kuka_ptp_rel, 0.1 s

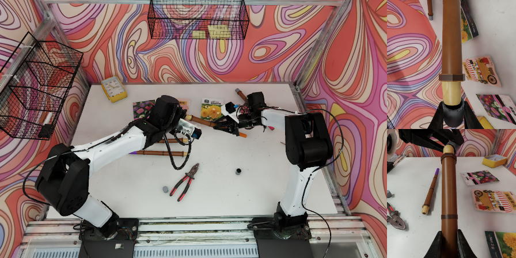R joints 9 114 70 -18 -71 -61, 375 -86 126, 1 96 -29, 100 -1 1, 19. L joints -37 89 61 -6 -10 97, 384 53 190, 75 -34 -56, -41 43 -81, 21. Camera -144 14 854, 57 -1 -82, -1 -100 1

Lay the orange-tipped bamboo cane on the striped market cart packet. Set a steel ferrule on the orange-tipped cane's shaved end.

R: GRIP(0.0)
L: PTP_REL {A1 -0.48, A2 -0.49, A3 -0.38, A4 -0.21, A5 -0.28, A6 -0.21}
L: GRIP(0.0)
